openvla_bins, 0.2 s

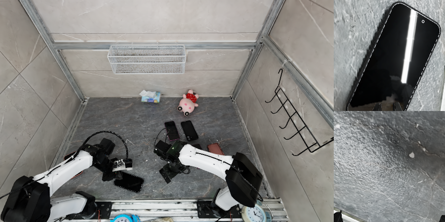R 41 310 797, 1 63 78, 81 -47 36, 90. L -241 336 810, 38 69 62, 13 62 -77, 13. Camera 888, 0 -64 -77

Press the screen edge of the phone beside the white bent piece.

105 133 126 126 116 114 254 125 127 130 120 116 114 35
